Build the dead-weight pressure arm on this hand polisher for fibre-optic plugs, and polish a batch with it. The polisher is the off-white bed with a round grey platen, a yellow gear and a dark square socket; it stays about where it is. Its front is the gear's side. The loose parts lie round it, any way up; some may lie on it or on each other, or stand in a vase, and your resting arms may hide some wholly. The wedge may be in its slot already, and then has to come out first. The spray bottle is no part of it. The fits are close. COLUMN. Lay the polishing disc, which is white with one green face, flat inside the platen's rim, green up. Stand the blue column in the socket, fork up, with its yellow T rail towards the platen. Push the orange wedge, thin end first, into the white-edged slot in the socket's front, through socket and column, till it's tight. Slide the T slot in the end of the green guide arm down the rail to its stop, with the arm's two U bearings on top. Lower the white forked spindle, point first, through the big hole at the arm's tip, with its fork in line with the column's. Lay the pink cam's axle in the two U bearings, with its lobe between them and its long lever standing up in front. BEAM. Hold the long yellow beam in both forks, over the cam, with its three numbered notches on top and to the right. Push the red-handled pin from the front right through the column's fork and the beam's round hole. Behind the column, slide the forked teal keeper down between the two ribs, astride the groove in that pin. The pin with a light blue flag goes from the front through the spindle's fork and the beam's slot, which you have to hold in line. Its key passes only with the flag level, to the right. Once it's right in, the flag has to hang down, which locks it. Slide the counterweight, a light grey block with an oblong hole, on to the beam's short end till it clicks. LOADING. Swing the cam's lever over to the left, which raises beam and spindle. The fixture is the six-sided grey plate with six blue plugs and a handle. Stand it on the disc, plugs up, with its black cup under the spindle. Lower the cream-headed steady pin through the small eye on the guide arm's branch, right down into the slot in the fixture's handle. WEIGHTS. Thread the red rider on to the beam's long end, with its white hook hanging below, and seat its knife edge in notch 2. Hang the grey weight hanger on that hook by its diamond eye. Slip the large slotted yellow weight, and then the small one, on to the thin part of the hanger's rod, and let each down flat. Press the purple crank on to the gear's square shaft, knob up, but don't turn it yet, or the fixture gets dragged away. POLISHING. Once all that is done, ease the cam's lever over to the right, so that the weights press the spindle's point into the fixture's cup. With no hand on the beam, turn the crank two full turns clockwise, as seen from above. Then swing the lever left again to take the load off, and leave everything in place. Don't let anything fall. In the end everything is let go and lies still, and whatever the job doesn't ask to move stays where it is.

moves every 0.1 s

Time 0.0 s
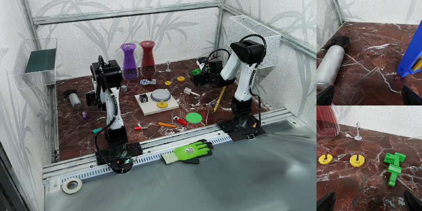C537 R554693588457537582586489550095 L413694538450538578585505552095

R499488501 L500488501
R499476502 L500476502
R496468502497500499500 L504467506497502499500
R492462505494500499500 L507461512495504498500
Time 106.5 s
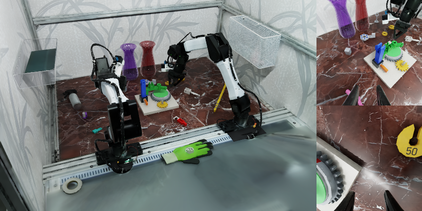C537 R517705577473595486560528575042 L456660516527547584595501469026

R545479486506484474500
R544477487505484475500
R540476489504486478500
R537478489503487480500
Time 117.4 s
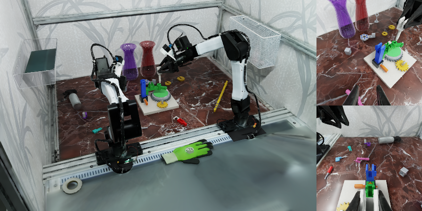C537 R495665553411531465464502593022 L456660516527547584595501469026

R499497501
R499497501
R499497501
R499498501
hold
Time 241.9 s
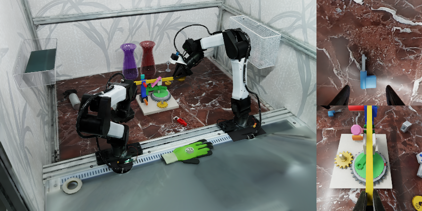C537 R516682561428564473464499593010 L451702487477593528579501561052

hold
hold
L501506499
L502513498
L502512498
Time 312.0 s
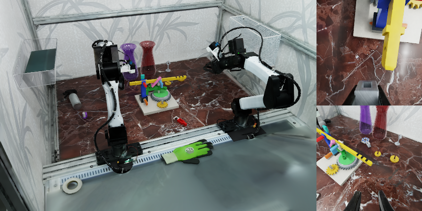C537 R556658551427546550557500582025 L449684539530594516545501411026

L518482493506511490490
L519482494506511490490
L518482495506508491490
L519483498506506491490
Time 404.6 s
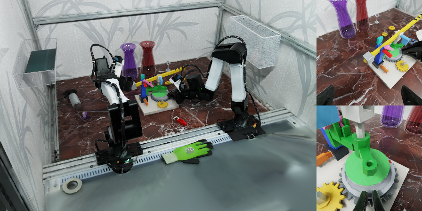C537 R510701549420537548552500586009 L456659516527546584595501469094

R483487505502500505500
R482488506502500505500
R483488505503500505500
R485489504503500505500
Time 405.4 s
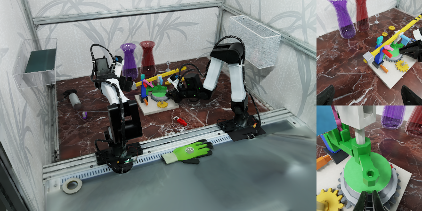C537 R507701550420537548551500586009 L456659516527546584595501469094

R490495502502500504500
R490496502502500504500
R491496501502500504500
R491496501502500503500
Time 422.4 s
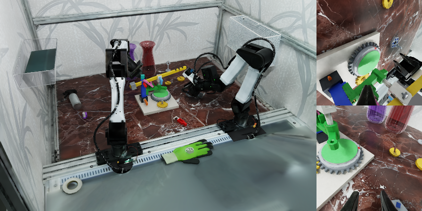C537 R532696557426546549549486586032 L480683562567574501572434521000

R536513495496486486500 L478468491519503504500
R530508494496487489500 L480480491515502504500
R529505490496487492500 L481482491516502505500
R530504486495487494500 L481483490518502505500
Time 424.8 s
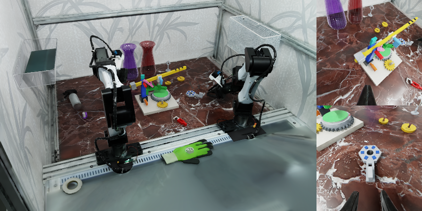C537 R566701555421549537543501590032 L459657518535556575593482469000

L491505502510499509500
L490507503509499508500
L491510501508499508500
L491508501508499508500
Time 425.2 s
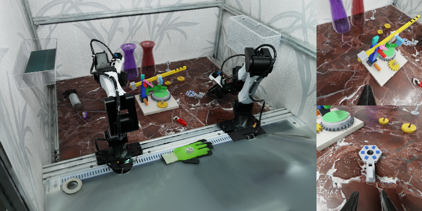C537 R566701555421549537543502590032 L458658516532552579594490469000

L492507501508499508500
L491507501508499508500
L492507502507499507500
L492505505505499505500
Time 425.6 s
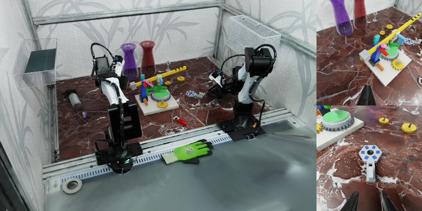C537 R566701555421549537543501590032 L457659514529548583595496469000

L493504507503500504500
L494504508502499503500
L494504507502500503500
L495504507502500503500
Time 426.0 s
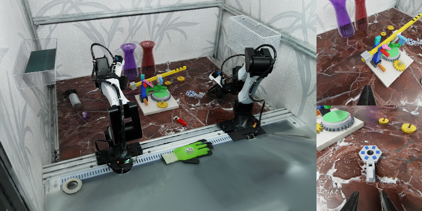C537 R566701555421549537543501590032 L456659514528547584595499469000

L496504506
L497502504
L498501502
hold
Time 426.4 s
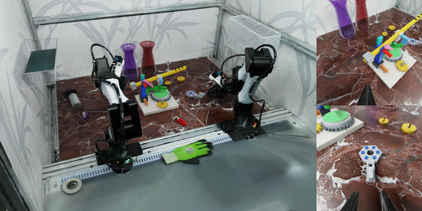C537 R566701555421549537543501590032 L456660516527546584595501469000

hold
hold
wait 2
R495504503
R490507505
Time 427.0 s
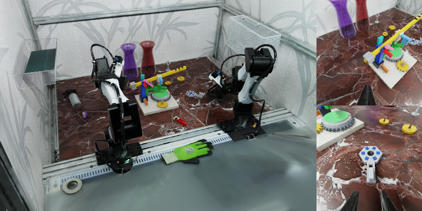C537 R565702555421549536542501591032 L456660516527546584595501469000

R487509508500500500500
R490509511
R494506512
R495504512502503500500
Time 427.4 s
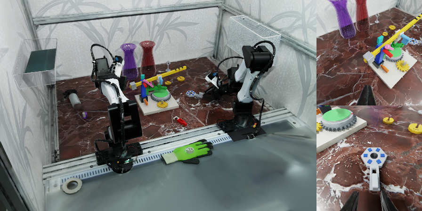C537 R561704556420549534541502591032 L456660516527546584595501469000

R495504510
R495504509
R496504509
R496505509
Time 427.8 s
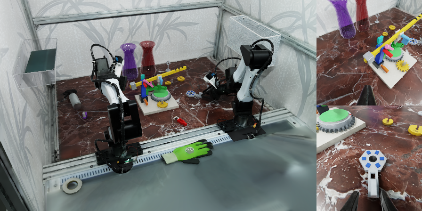C537 R559705558420549535541501591032 L456660516527546584595501469000

R496505508501501499500
R498504507
R500502506
R501501506
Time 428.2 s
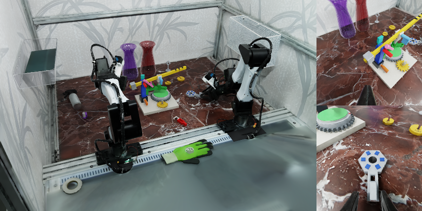C537 R558706558420549535541500591032 L456660516527547584595501469000

R501501505
R501502504500502500468
R501502504500502500468
R501501503500501500488
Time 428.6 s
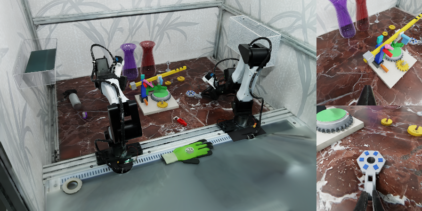C537 R558706559420548536542500591009 L456660516527547584595501469000

R501501502500501499492
R501501501500501499492
R501501501499500499492
hold
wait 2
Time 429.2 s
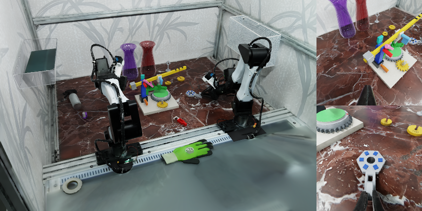C537 R558706559420548536542500591009 L456660516527547584595501469000

hold
hold
hold
hold
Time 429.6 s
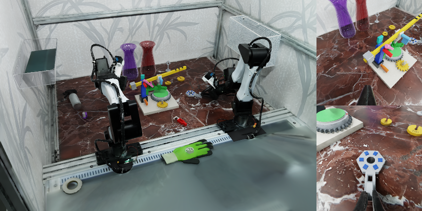C537 R558706560420549536541500591009 L456660516527547584595501469000

hold
hold
R500490499
R499479498500500501492
R500470498
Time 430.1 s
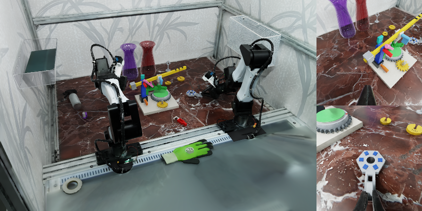C537 R558704559422550536543501590009 L456660516527547584595501469000

R498463500
R497462500
R497463498
R497474497
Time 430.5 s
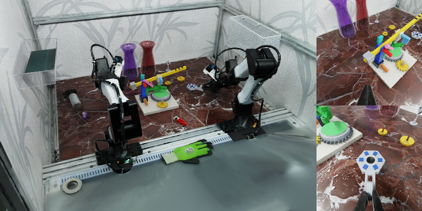C537 R558694560422550537543499590009 L456660516527547584595501469000

R497484498
R497492498
R497491500502498502492
R496489503504498503492
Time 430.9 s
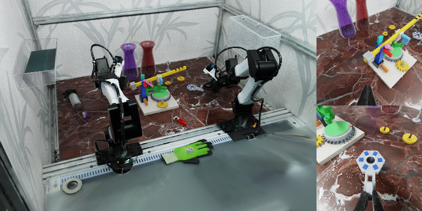C537 R559694558422552535543503590009 L456660516527547584595501469000

R496488504504498503492
R496487505505499503492
R496488504505498503492
R497490502504498503492
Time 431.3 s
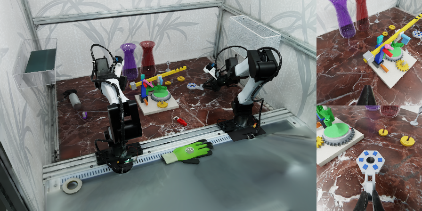C537 R558692559422551536543501590009 L456660516527547584595501469000

R497493501502499502492
R498496501
R499498500
hold
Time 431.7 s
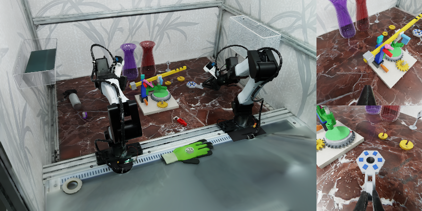C537 R558691559421549537542500591009 L456660516527547584595501469000

hold
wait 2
R487500491500496500492
R475500483500491500492
R478501484500492499492
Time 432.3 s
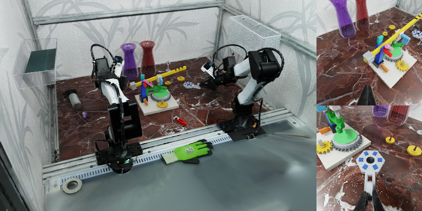C537 R554689557418548532537500593009 L456660516527547584595501469000

R479504482499494499492
R479506481498495498492
R477507479498494498492
R484510482498496497492
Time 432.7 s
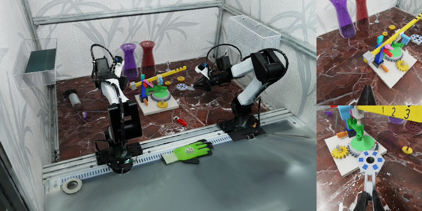C537 R543687549414546521523500597009 L456660516527547584595501469000

R489514489498500497492
R490514494498501497492
R490514496498502497492
R492514499499502497492
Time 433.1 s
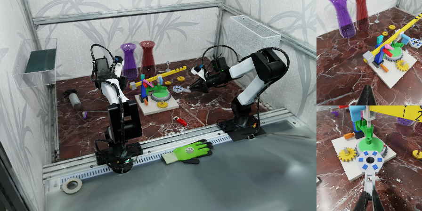C537 R538688546413546517519500598009 L456660516527547584595501469000

R495514500499503497492
R496515501499503497492
R497515500499503497492
R497516499499503497492
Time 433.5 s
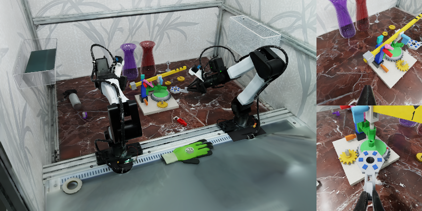C537 R535689545412546515518500598009 L456660516527547584595501469000

R497515499499503497492
R500514500499503497492
R502513502499503496492
R504513502499504496492
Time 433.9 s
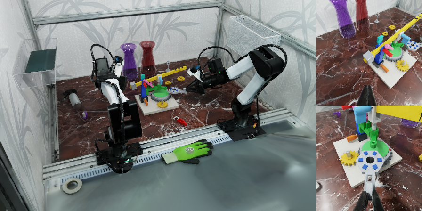C537 R534689545412546515517501599009 L456660516527547584595501469000

R505513502499503496492
R505512502499503497492
R505512502499503497492
R504511502500503497492
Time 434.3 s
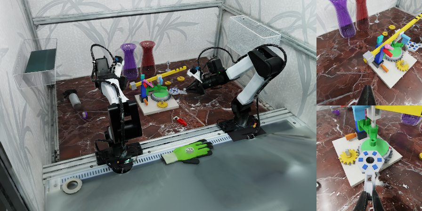C537 R534691545413547516518501598009 L456660516527547584595501469000

R503508501500502498492
R502504501
hold
hold
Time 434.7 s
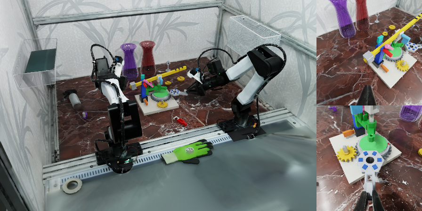C537 R535692545414548517520501598009 L456660516527547584595501469000

hold
R494500501
R489501503
R484501504
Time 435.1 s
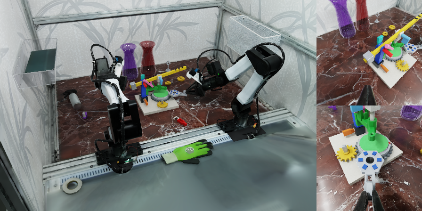C537 R534694545415550516519502598009 L456660516527547584595501469000

R481497506
R479491509502502502492
R478487512503502503492
R479487512503502504492
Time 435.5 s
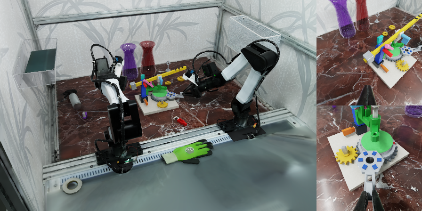C537 R529696545415551515519503598009 L456660516527547584595501469000

R481489512503502503492
R486489510503501503492
R486488509503501503492
R486488509503501503492
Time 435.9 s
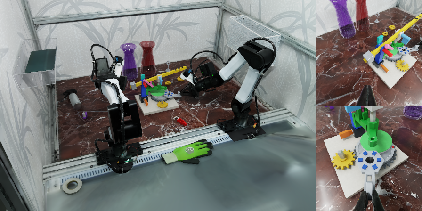C537 R526696546415551516520502598009 L456660516527547584595501469000

R486489508503500503492
R486490508502500503492
R486490508502500503492
R485490507502500503492
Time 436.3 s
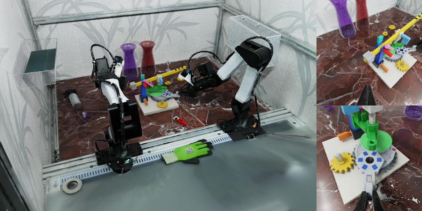C537 R524697547415551516520502598009 L456660516527547584595501469000

R488490506503500503492
R491489506503501503492
R493489506502501502492
R493490505
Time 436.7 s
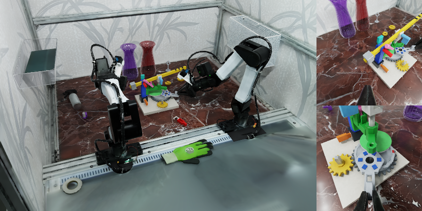C537 R523696547415550517521502598009 L456660516527547584595501469000

R493490505
R493490504
R495492503
R497496501
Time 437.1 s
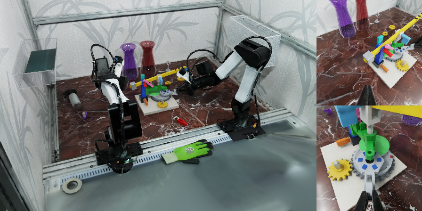C537 R521694548414549518521500598009 L456660516527547584595501469000

hold
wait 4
L501496506496500496500
L503493511492501493500
L504488519487502489500
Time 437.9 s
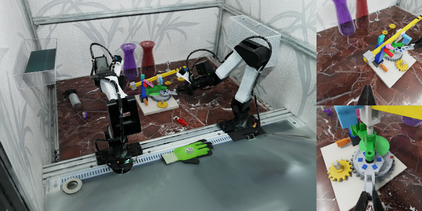C537 R521694548415549518521501598009 L455660518528550582595496470000

L506484524484502487500
L508485527482502485500
L510489527480502484500
L511493526479502484500
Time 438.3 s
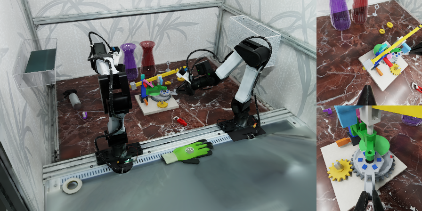C537 R521694548415549518521501598009 L455657529536561570593478472000

L512496527479502484500
L514502527478501483500
L515506527477501483500
L516510526476500484500
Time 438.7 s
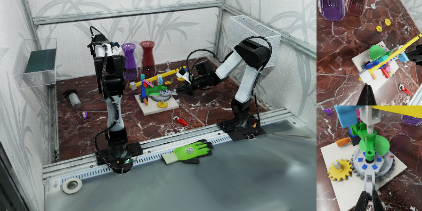C537 R521694548415549518521501598009 L456658540545569556589460478000

L516512526475500485500
L518516525475500485500
L518520524474499485500
L520525522474499486500
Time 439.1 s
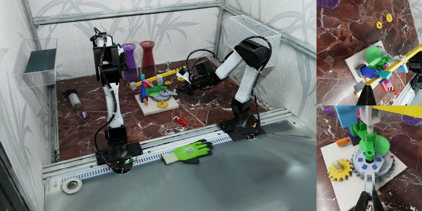C537 R521694548415549518521501598009 L459665552553575540584446490000

L521528520473499486500
L518518510480499489500
L518520507480499490500
L520522507479499490500
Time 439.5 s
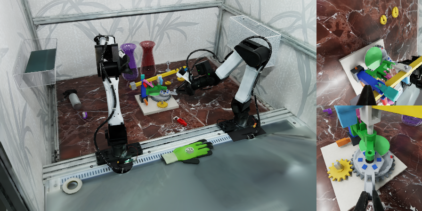C537 R521694548415549518521501598009 L462673558559577526579439503000

L518518508482499491500
L520528506480499491500
L521531503477498491500
L519525504480499492500
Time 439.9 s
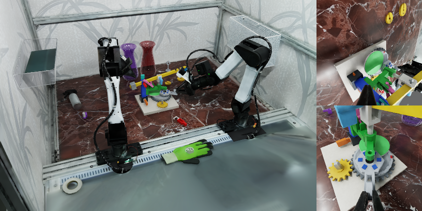C537 R521694548415549518521501598009 L466682564562577515575436514000

L522530502480499492500
L522531497479499492500
L522530497479498493500
L518521495483499494500
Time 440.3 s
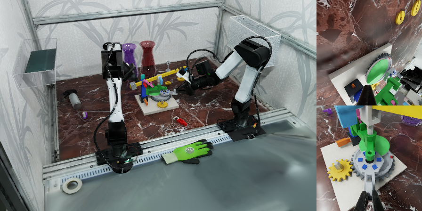C537 R521694548415549518521501598009 L470692566565576504573436525000

L517518491486499495500
L516514490489499495500
L516514491491499496500
L516518491491499496500
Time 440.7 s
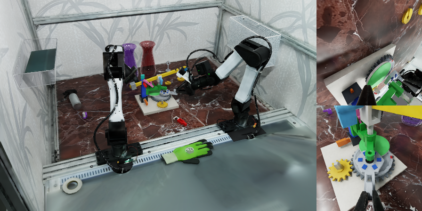C537 R521694548415549518521501598009 L472696566566575500572437529000

L515518492491500496500
L514516493492500496500
L513515494492500496500
L512514493492500496500
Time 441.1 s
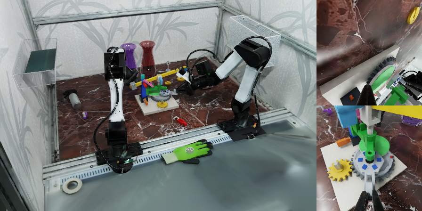C537 R521694548415549518521501598009 L474699566567575499571437531000

L512514492492500496500
L512513492492500496500
L511511492493500497500
L510509492493500497500
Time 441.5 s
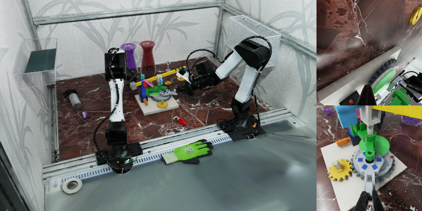C537 R521694548415549518521501598009 L475701566567574498571437532000

L509508491493500497500
L508507491493500497500
L508507491493500497500
L508507491493500497500
L508507491494500497500
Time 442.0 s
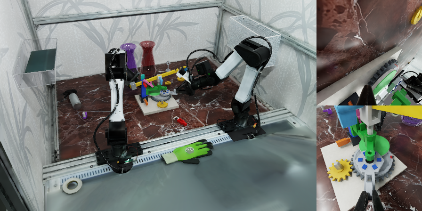C537 R521694548415549518521501598009 L476702565568573497570437533000

L506505493495500498500
L503501495497500499500
hold
L499498500
